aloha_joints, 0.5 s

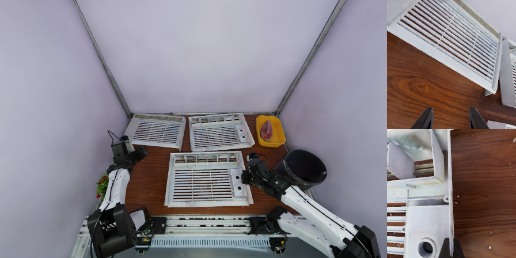R joints 32 50 32 -36 10 33, 217 -200 105, 55 16 -82, 0 -98 -19, 4. L joints 19 66 41 -17 22 -18, 334 352 154, 76 -13 -64, 24 -85 46, 41. Camera -112 53 891, 63 2 -78, 0 -100 -2
[0.339, 1.153, 0.716, -0.305, 0.382, -0.311, 0.44, 0.564, 0.877, 0.557, -0.631, 0.166, 0.568, 0.04]

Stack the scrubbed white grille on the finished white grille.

[0.339, 1.153, 0.716, -0.305, 0.382, -0.311, 0.45, 0.480, 0.859, 0.755, -0.684, 0.041, 0.587, 0.00]
